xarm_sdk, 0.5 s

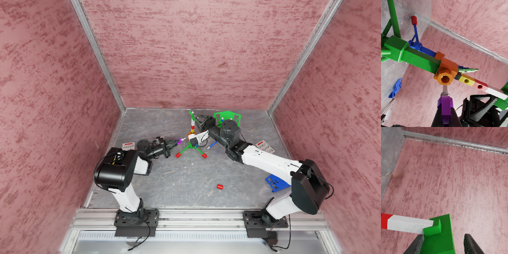R 370 31 318, 70 71 -4, -8 14 99, 45. L 339 131 167, 50 -87 -2, 39 20 90, 7. Camera -120 75 863, 63 -2 -78, 0 -100 3
right.set_servo_cartesian([370.3, 31.3, 317.6, 92.5, 9.0, 135.8])
right.set_gripper_position(412)
left.set_servo_cartesian([339.0, 130.8, 166.6, 91.2, 25.9, 30.4])
left.set_gripper_position(60)

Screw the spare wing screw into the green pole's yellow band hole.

right.set_servo_cartesian([370.2, 31.2, 292.2, 92.1, 9.0, 135.7])
left.set_servo_cartesian([339.0, 130.8, 166.6, 91.2, 26.0, 30.4])
left.set_gripper_position(0)
